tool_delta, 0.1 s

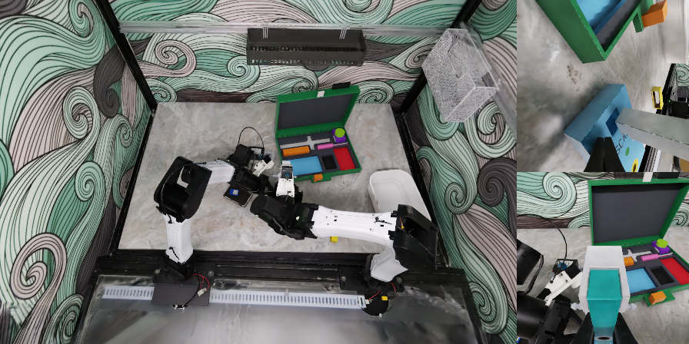R 76 760 416, 8 32 94, 100 -2 -8, 16. L 43 919 450, 79 59 -13, 51 -77 -39, 0. Camera 956, -1 86 51, 100 1 0

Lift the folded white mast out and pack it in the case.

R503499500500502502484 L498494501503499499500
